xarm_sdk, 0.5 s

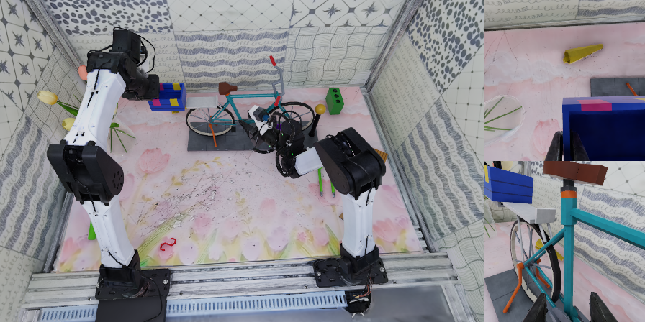R 468 -37 153, 72 70 0, 68 -70 21, 35. L 512 257 235, 49 -2 -87, -5 -100 0, 5. Camera -117 2 858, 51 -2 -86, -5 -100 -1
right.set_servo_cartesian([467.5, -37.2, 152.8, 90.8, -78.0, 133.3])
right.set_gripper_position(339)
left.set_servo_cartesian([512.2, 256.8, 234.6, -180.0, -29.7, -2.6])
left.set_gripper_position(48)

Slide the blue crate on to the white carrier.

right.set_servo_cartesian([490.3, -19.6, 154.4, 90.7, -78.3, 133.4])
left.set_gripper_position(0)
